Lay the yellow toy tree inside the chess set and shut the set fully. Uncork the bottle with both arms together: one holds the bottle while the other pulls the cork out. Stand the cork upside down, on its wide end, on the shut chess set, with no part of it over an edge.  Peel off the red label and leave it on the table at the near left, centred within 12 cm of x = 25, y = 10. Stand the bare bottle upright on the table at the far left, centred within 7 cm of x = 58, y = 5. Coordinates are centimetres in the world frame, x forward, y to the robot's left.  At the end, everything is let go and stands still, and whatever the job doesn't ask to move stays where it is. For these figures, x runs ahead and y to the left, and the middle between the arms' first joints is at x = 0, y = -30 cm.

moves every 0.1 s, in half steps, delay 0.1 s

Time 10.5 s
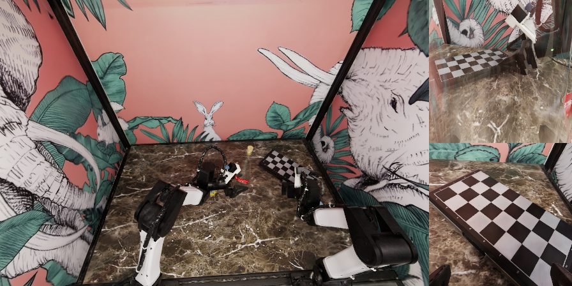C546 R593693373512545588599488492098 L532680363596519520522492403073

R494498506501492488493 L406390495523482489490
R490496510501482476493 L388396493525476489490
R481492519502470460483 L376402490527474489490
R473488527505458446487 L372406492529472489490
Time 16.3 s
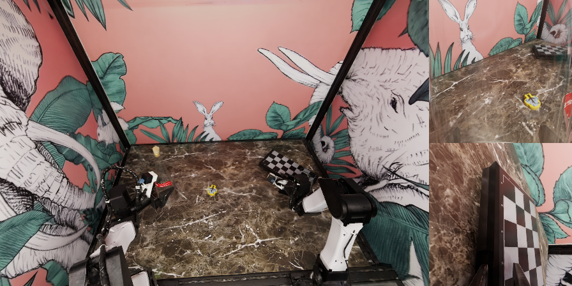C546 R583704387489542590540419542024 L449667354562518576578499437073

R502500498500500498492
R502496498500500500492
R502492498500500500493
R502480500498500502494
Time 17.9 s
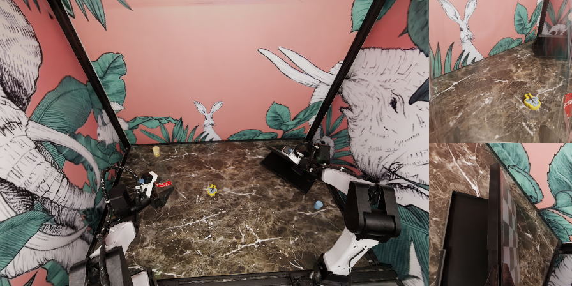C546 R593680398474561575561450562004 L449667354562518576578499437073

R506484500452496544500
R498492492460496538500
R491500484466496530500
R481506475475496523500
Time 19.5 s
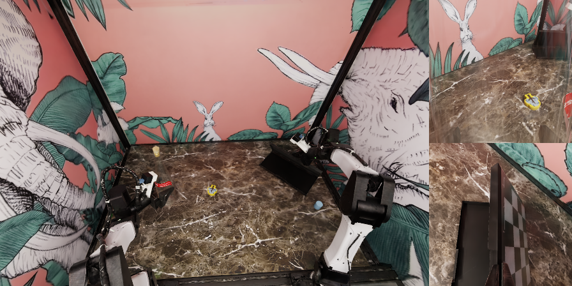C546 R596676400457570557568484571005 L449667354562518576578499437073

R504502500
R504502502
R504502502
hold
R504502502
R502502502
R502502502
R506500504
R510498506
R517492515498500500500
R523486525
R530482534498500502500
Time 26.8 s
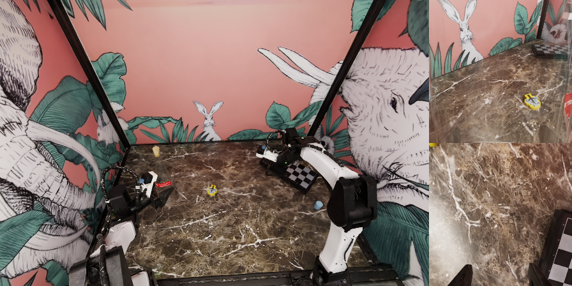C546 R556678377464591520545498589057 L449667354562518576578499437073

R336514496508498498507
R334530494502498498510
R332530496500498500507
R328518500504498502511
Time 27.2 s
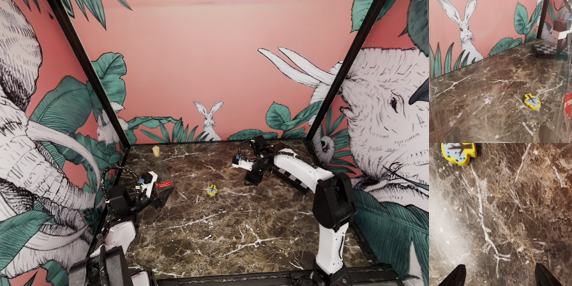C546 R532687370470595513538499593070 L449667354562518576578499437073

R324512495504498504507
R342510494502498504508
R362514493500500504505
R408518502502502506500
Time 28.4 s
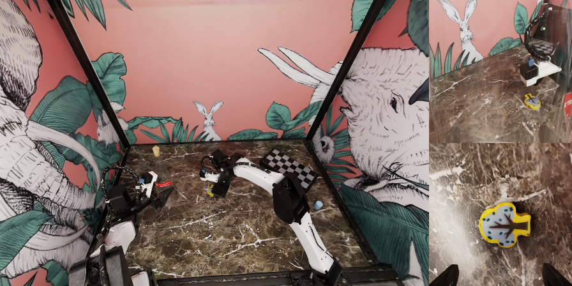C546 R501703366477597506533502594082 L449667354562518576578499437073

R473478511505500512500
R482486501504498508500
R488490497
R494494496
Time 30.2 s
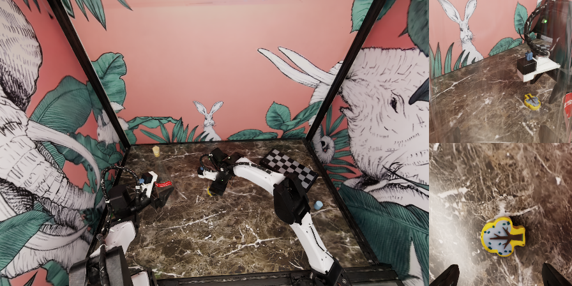C546 R498699367472595510534501594080 L449667354562518576578499437073

R593416531530504497490
R622422546542508496486
R633434557552510495491
R639464559561510491487
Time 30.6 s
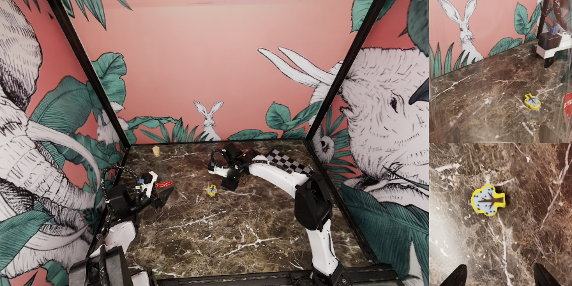C546 R513687367472594522536489593064 L449667354562518576578499437073

R639482565569508489491
R639492573575508490487
R638486581579510490491
R630480586578510492489
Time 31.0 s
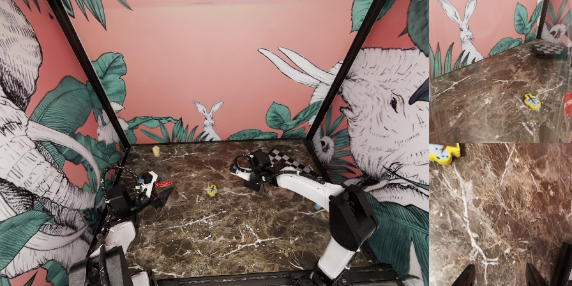C546 R537687369478586547539464585048 L449667354562518576578499437073

R622476586576508494493
R614478582570506493491
R610482575566504495494
R607484569562502495492
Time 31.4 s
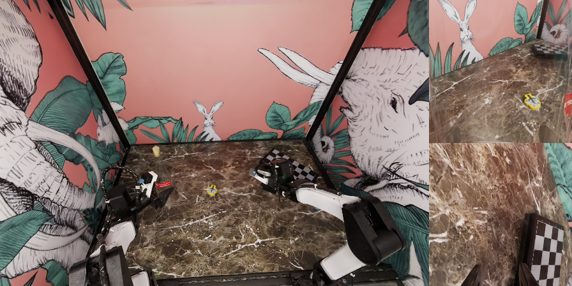C546 R559690376485570570541440569036 L449667354562518576578499437073

R603486565560502495495
R589492560554500497494
R575506556546498496500
R550520548534496498500
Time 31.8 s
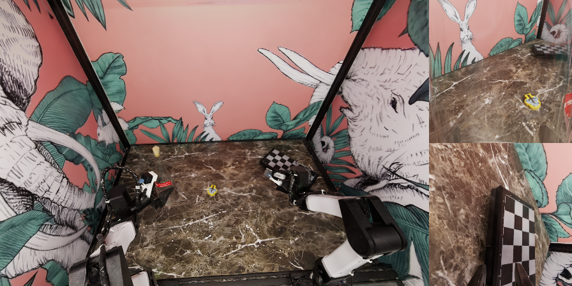C546 R577693382490553584542425551028 L449667354562518576578499437073

R530526544524494497500
R510512533518494499500
R503502522514496499500
R505494518512498501500
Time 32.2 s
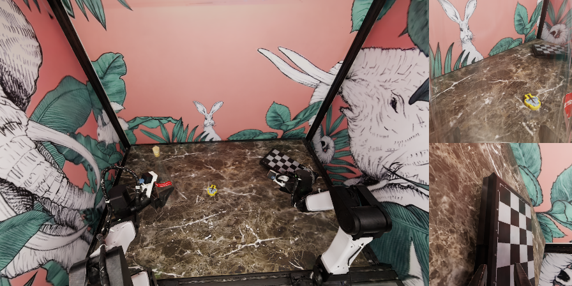C546 R582697386489545588540421546027 L449667354562518576578499437073

R505500514508500500500
R508508510
R508512508
R508512506
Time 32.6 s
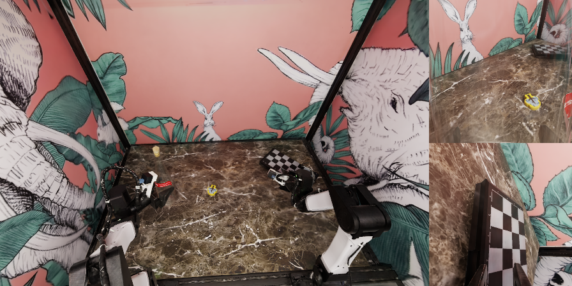C546 R582696387488542590540419543027 L449667354562518576578499437073

R506506504
R504498504
R502496504
hold
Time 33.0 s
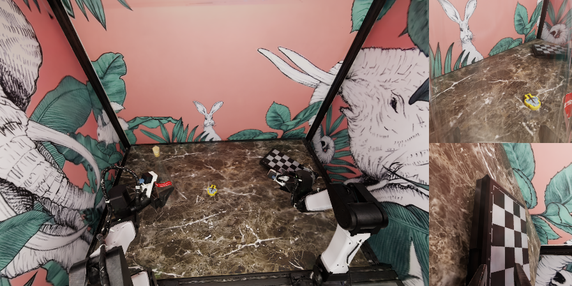C546 R583697388489542590540419542027 L449667354562518576578499437073

hold
hold
R498518502
R498534502
R500538504500502500500
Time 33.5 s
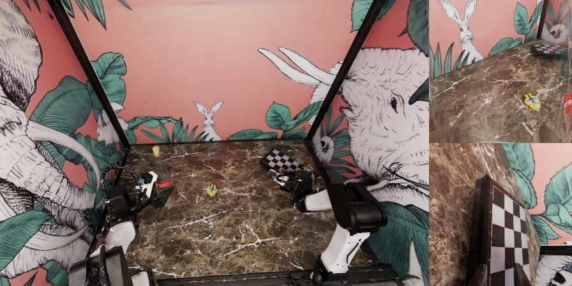C546 R583698388489542590540419542027 L449667354562518576578499437073

R502528504
R504508508
R507500512
R511498515
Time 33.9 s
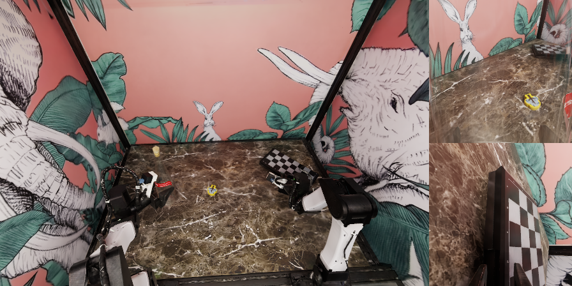C546 R583704388489543590540419544027 L449667354562518576578499437073

R513500515
R508502508
R502502504
hold
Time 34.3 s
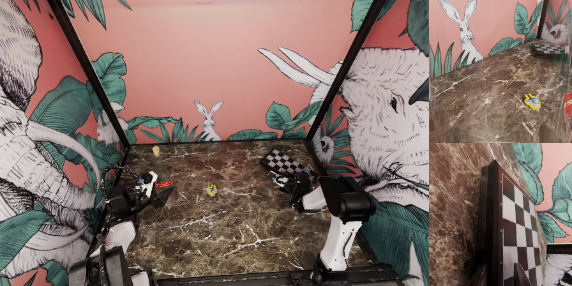C546 R585704390490541590541419542027 L449667354562518576578499437073

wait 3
R498500500500500500495
R500500500500500500495
R500500500498500500492
R500500500498500500492
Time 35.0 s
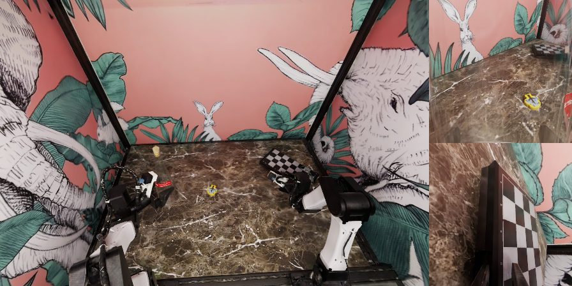C546 R585704390489541590540419542022 L449667354562518576578499437073

R500496500498500500492
R500490502500502500493
R502478502500502500494
R504464504500502500495
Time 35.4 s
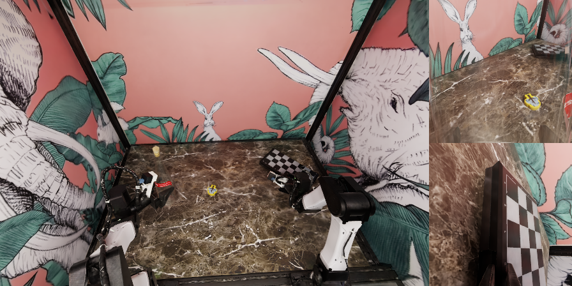C546 R584705390488542590540419543012 L449667354562518576578499437073

R506448504494502506495
R506434504489502511495
R510424508483502519495
R512424509475502527495
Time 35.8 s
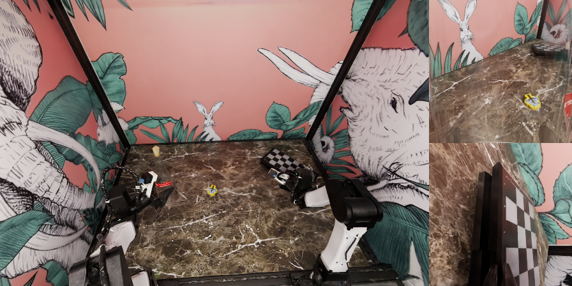C546 R585699391488546588543422546007 L449667354562518576578499437073

R512432509466500532495
R512436507462500538495
R512440505460500540500
R512444501458500542506
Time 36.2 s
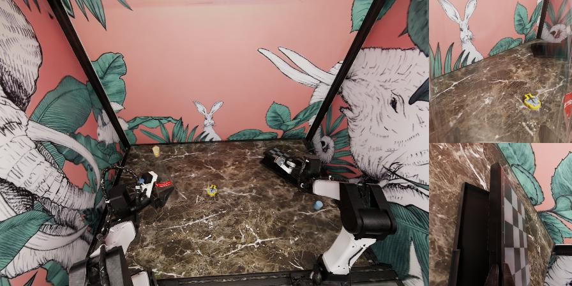C546 R588689395481555581554437555005 L449667354562518576578499437073

R514448503456498544500
R514454505454498546500
R510470504454496546500
R506482498454496544500
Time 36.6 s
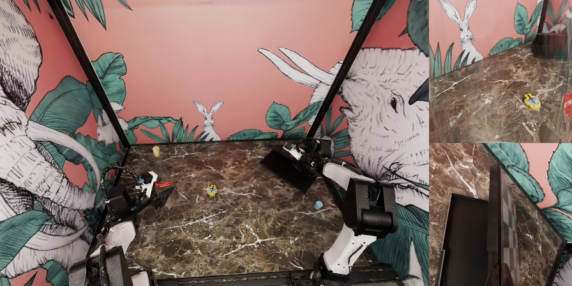C546 R594679401472564572564457563004 L449667354562518576578499437073

R496492490460496536500
R491498484468496531500
R481506475475496523500
R477508471481496519500
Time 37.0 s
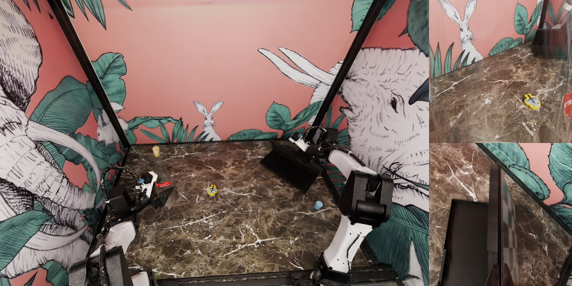C546 R598675405464568564568473568004 L449667354562518576578499437073

R477510471483496517500
R477510473483496515500
R477510473485496515500
R479510475485496513500
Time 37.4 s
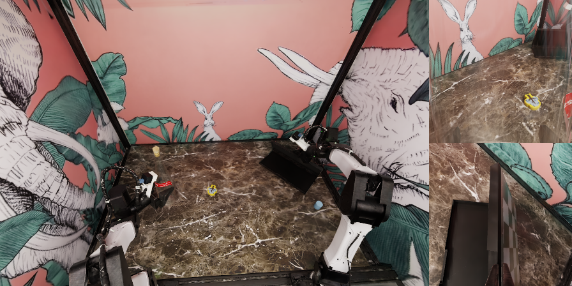C546 R598675404463569562569475569004 L449667354562518576578499437073

R481510477487498513500
R483510481488498509500
R489508485490500508500
R494508490494500504500
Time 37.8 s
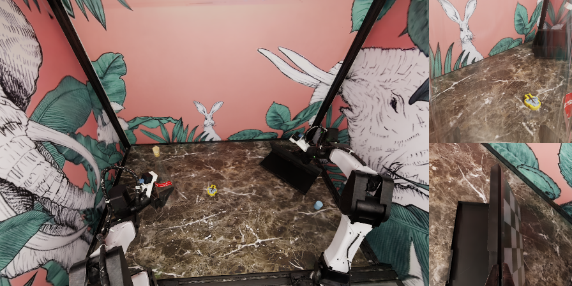C546 R596675402459569559569481570005 L449667354562518576578499437073

R500506494
R502504498
R502506498
R502504500
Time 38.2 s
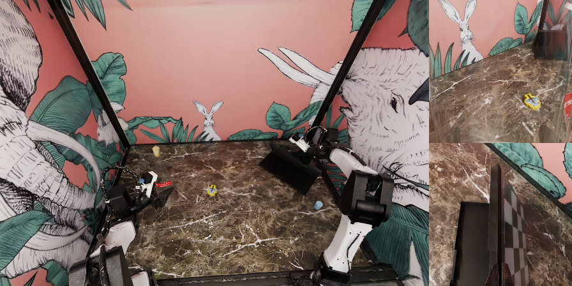C546 R595676401457570558569484571005 L449667354562518576578499437073

R502504500
R502504500
R502504500
R504504500
R504504500
R502504500
R502504500
R504502502
R506498504
R511494511498502500500
R517488517496500502500
R525482527
R530480534498500502500
R536480538500500500500
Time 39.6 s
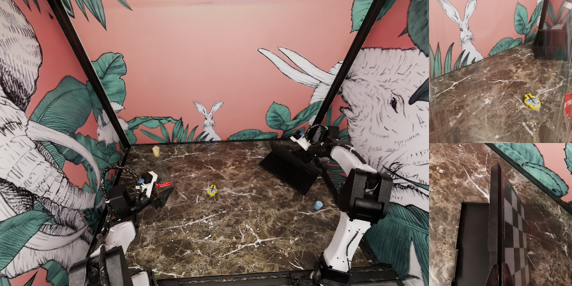C546 R597675403455571555569489571005 L449667354562518576578499437073

R540480542502500498500
R544482546504500496500
R546484546504500496500
R544488542506498494500
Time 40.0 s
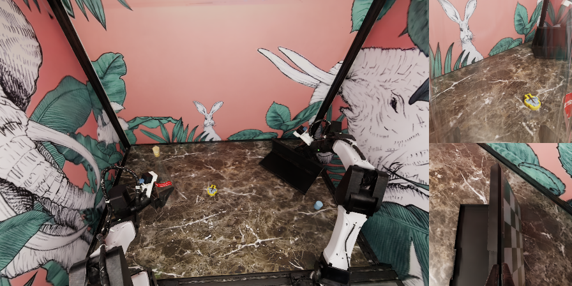C546 R600673407452571552570496571004 L449667354562518576578499437073

R540492538506498494500
R533496528506498492500
R527498523506498492500
R521498517506498490500
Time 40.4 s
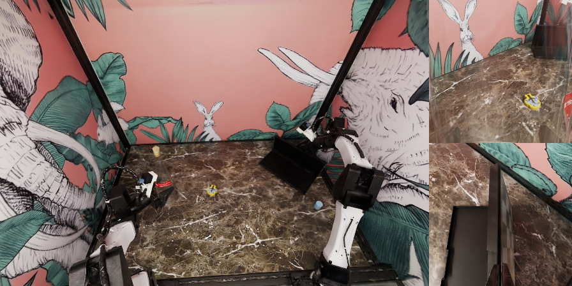C546 R604672411451571551571497571004 L449667354562518576578499437073

R519500515506498490500
R517500515508498490500
R517500515508498490500
R517500515508498490500
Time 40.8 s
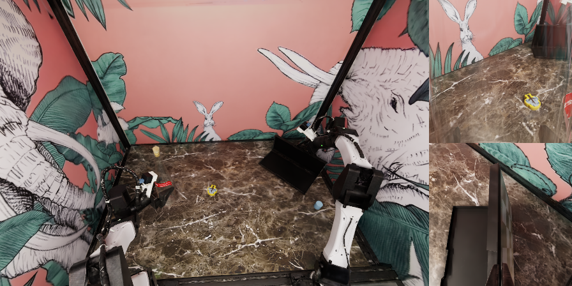C546 R604672412451571551571498571004 L449667354562518576578499437073

R517500515508498490500
R517500513508498490500
R513500511506498492500
R512500509504498492500
R510500506502500494500
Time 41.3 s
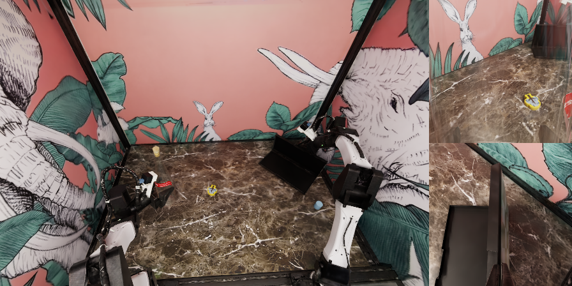C546 R605672413452570552570495571004 L449667354562518576578499437073

R506502502
hold
hold
R498502496
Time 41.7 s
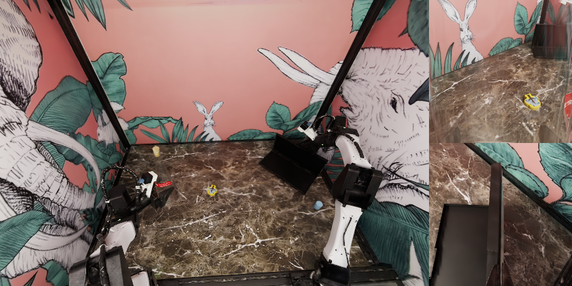C546 R607672414454571553569491572003 L449667354562518576578499437073

R498502496498500502506
R498502496
R498502496
R498502496
R498502496
R498502496
R498500496
R498496496
R498496496498500502514
R498496496498500502512
R498496496498500502507
R498496498
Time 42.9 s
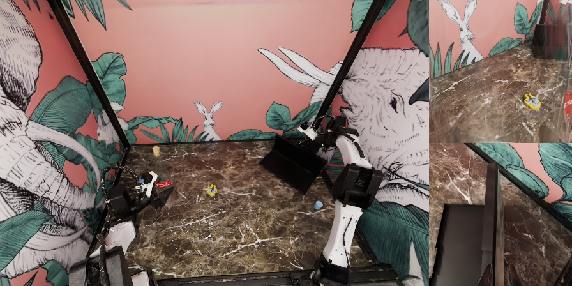C546 R607672414453571553569492572015 L449667354562518576578499437073

hold
R500496502
R500496504
R500496506
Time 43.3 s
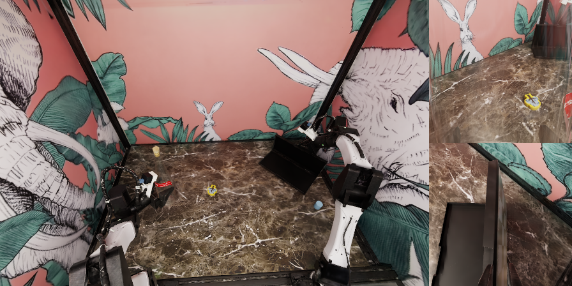C546 R607672413453572552570494572015 L449667354562518576578499437073

R500494506
R500496506
R500496506
R500496506
R500496506
R500496506
R500496504
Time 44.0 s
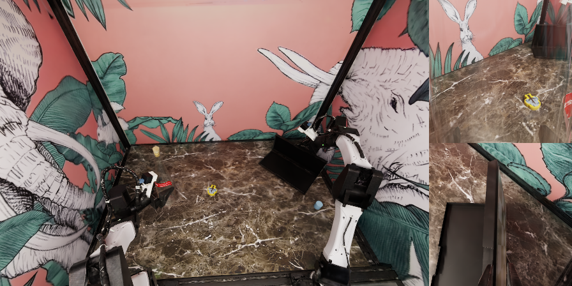C546 R607672413453572552570494572015 L449667354562518576578499437073

R498496502
R498496502
hold
hold
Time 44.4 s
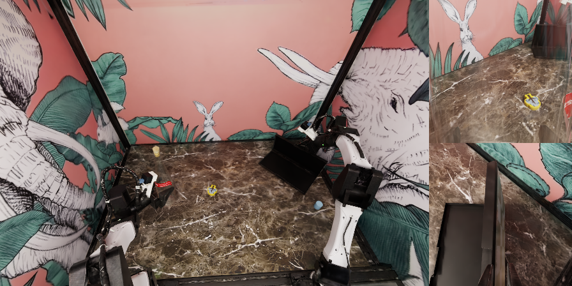C546 R607672413453571552570493572015 L449667354562518576578499437073

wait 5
R502496502
R504494506
R508494508
R508498506
R504506498
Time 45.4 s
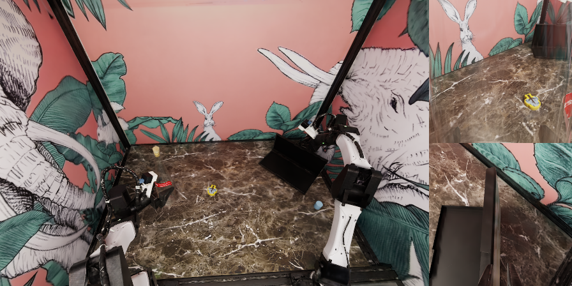C546 R608670416454570554569490571015 L449667354562518576578499437073

R502510492494500502500
R503510488494500504500
R503508488
R499508486
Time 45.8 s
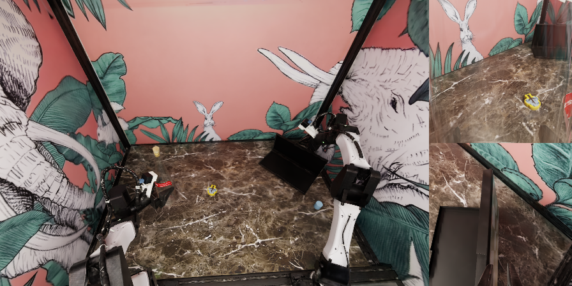C546 R608670416454570554570490571015 L449667354562518576578499437073

R493510482
R491508482
R493506484
R495506486
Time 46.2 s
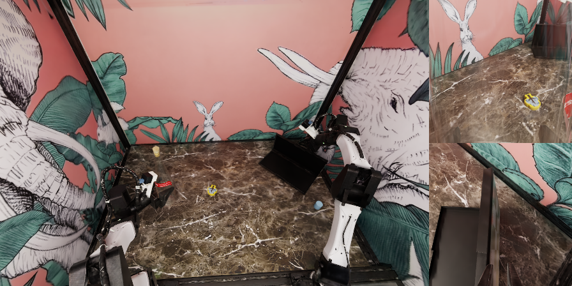C546 R608670416453569555569491571015 L449667354562518576578499437073

R495506486494502500500
R495506486494502498500
R497506486494502498500
R501504488494502498500
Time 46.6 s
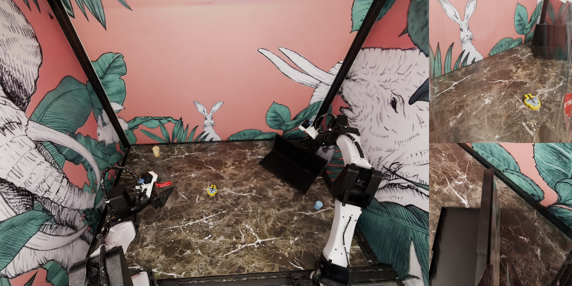C546 R608670415453569555569491571015 L449667354562518576578499437073

R502504490494502498500
R502504490494502498500
R500504492
R502504494
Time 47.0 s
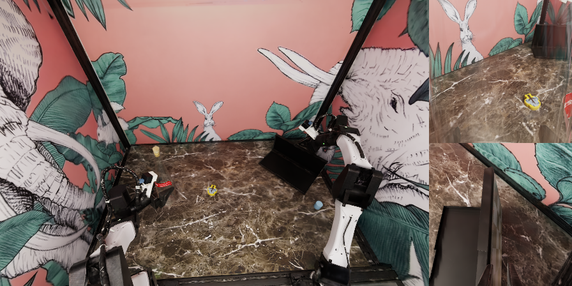C546 R607670415452570554569492571015 L449667354562518576578499437073

R502502496
hold
hold
hold
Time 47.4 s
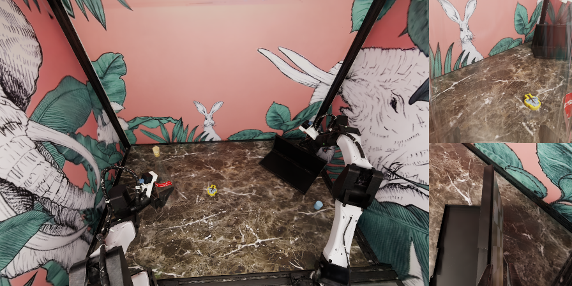C546 R607670414453570553570493571015 L449667354562518576578499437073

hold
R502506502
R502510504
R506512506
R510512510
R511512513
R511510517
R507512518
R505512518
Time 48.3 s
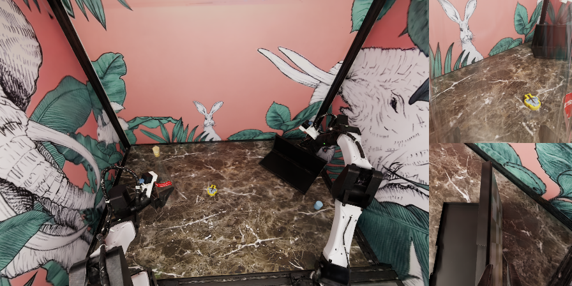C546 R608670414455572553570493571015 L449667354562518576578499437073

R503512514
R503512514504498504500
R503512514504498504500
R501512514504496504500
R501512514504498504500
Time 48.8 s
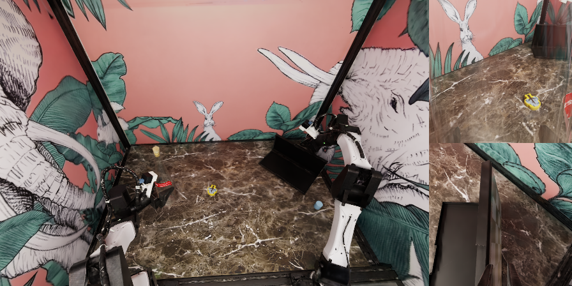C546 R609670414455572553571492571015 L449667354562518576578499437073

R499512512
R496512506
R494512504
R496512500
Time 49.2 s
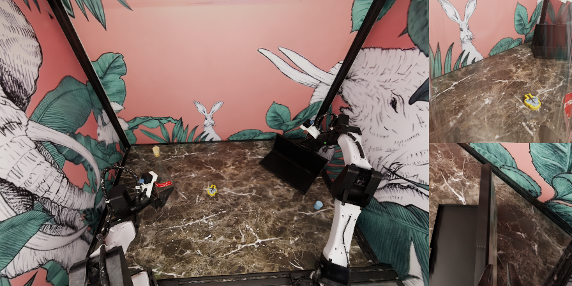C546 R610670416454570555571491570015 L449667354562518576578499437073

R498512498
R498512498
R498512496
R498512496
R498512496
R498512496
R498512496
R498512496
R498510496
R498494496500500498500
R498476494502500496500
R496446490508500494500
R495416484514500493500
R485386477520498491500
R475356469527498489500
